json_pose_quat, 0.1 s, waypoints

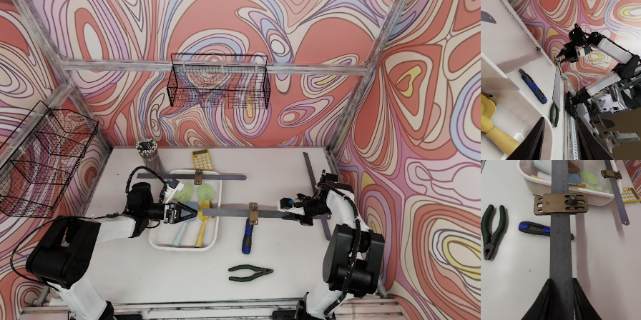R 317 -270 136, 17 68 -72, 98 -3 21, 27. L 313 58 158, -3 -100 -9, -54 -6 84, 42. Camera -77 -74 910, 64 -4 -76, -3 -100 3
{"right": {"position": [0.317, -0.270, 0.136], "rotation": [0.184, -0.638, -0.672, -0.328], "gripper": 0.027}, "left": {"position": [0.313, 0.058, 0.158], "rotation": [0.651, 0.704, -0.218, 0.182], "gripper": 0.042}}

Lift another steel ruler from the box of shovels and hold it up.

{"right": {"rotation": [0.182, -0.641, -0.672, -0.323], "gripper": 0.000}, "left": {"position": [0.320, 0.010, 0.154], "rotation": [0.675, 0.732, -0.070, 0.062]}}
